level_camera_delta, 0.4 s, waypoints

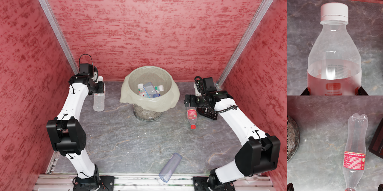R 292 678 499, -6 85 53, 100 7 1, 89. L -268 659 577, 2 83 55, 100 -7 6, 50. Camera 880, 0 78 63, 100 0 0

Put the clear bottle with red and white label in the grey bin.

R511537497485504498501 L534435501516502497458
